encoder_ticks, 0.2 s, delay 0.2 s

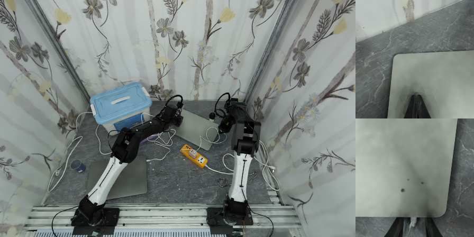R joints -10 137 114 -62 -10 -68, 480 -354 14, 9 16 -98, 85 -52 -1, 27. L joints -34 153 124 -7 0 -1, 578 -87 28, 66 -46 -59, -57 -82 0, 0. Camera -127 -68 887, 63 0 -78, 0 -100 0
1935,3609,3343,1345,1939,1276,27,1666,3788,3459,1970,2052,2036,0

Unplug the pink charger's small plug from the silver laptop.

1935,3609,3343,1343,1940,1276,0,1666,3794,3462,1951,2051,2035,0
